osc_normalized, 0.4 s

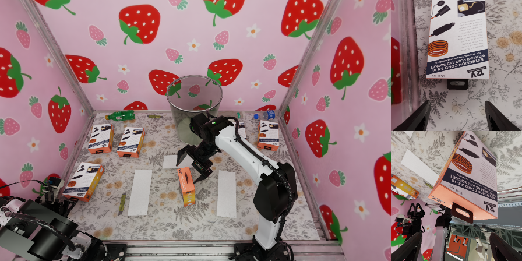R 236 -28 213, -27 53 -80, -66 -71 -25, 89. L 171 474 77, 56 -10 -82, -17 -99 0, 72. Camera -116 -57 885, 63 0 -77, -1 -100 0

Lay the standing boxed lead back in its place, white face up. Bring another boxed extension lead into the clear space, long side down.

[0.022, -0.055, -0.067, 0.204, 0.458, -0.421, -0.85, 0.000, 0.000, 0.000, 0.000, 0.000, 0.000, -0.52]
